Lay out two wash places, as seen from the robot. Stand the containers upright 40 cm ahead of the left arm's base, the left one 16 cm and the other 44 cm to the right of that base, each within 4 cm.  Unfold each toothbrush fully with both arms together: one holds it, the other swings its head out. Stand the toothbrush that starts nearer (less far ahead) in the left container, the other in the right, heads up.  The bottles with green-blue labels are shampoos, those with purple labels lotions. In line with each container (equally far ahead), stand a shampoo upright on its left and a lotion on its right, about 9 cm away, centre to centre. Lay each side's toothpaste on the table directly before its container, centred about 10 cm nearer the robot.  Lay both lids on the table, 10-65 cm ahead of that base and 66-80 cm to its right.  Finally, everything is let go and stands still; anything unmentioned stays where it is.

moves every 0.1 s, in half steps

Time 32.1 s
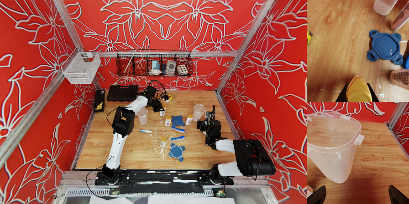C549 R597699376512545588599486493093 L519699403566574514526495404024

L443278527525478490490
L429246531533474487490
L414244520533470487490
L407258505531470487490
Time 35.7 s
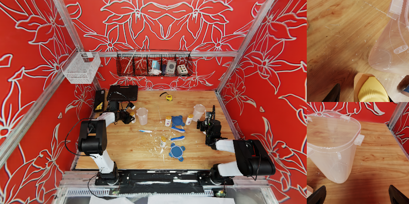C549 R597699376512545588599486493093 L457704387549574547571498430051

L503478508508502499500
L503480506506502499500
L504482504
L504484504
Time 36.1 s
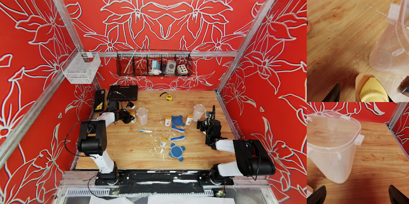C549 R597699376512545588599486493093 L457703388549573548571499429051

L504488502
L504492502
L502494502
L502494502
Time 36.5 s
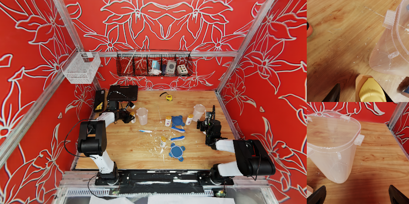C549 R597699376512545588599486493093 L457702388550572549570499429051

hold
hold
hold
hold
R468506455474480497494 L493456485
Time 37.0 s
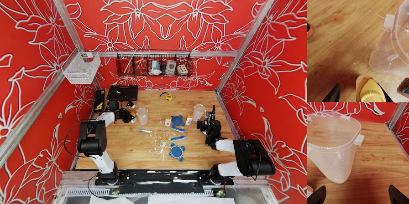C549 R597699376512546588599486494092 L458701388550572549570499429051

R439512408446458495494 L487410471
R405476378433430489485 L479364464
R384458368425412485488 L474348461496498500500
R375450398430400477482 L472352479498492502500
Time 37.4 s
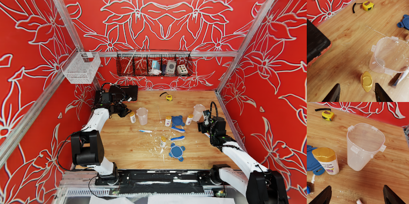C549 R585686367491559580595482524074 L454675388548567556571507430051

R371448421434392474488 L472362495500486502500
R367440461452390475484 L474366499502482502500
R368432489469390483490 L470366499504478502500
R363450503484388494494 L467364485504474502500
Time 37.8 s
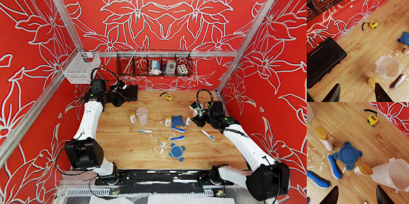C549 R565670369464573557568479570056 L450647390544561566575515435051

R360458513493388505500 L466364475502470500500
R363496501491390513500 L466368457500468500500
R368522489484394519500 L463374444500464498500
R388552475464406501500 L457390424496458496500
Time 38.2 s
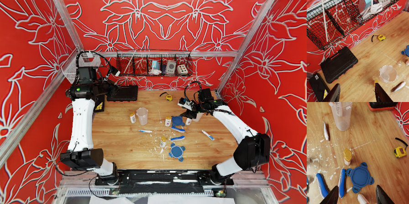C549 R545670376440574529526485595056 L446618385536553577582522447051

R402564470450414481500 L453402409493452491500
R428554477456434460500 L442444410483442486500
R458546476463452446500 L431482419476434482500
R484534474478474462500 L428556439464434480500
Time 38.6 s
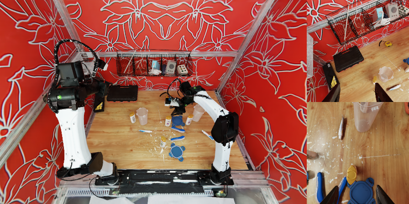C549 R529677381448585500493495600056 L440602370519550585593519468051

R498526482488490481500 L428602457458436480500
R510524477487498493500 L432656471454442481500
R508520481488500497500 L437678482457446484500
R506512482490500497500 L445686485463452488500
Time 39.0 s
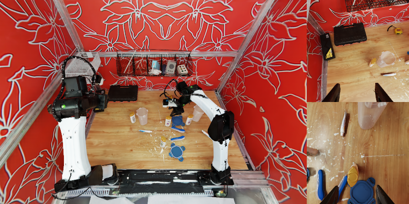C549 R529679380452588498490497599056 L432626360505569573599505489051

R506512480490500497500 L451674489473456493500
R506510482490500497500 L457660486478462496500
R508510483490500497500 L460654482480464498500
R506506484492500499500 L465632491484472498500
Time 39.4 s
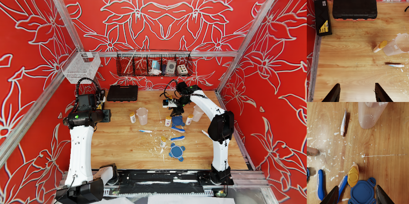C549 R529680380452588497490498600056 L429654353499580560600500503051

R503506486492498499500 L472614501484480500500
R503502488494498499500 L477568512492486501500
R501498494 L481536514498488504500
L483518514500490504500
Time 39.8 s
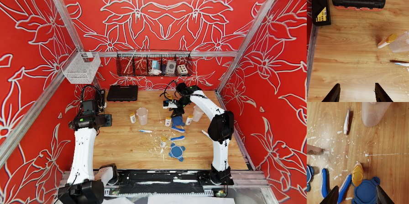C549 R530680378453588494490501600056 L427663353497582557600499507051

R498496500 L485518511498490504500
R498496502 L485520505496492504500
R498496504 L488522503494492503500
R498496504 L490520503494494501500
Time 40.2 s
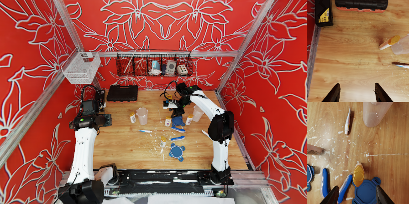C549 R530680378453588494490502599056 L426664354495582557600500509051

R498498504 L492514503496496502500
L496508502
hold
hold
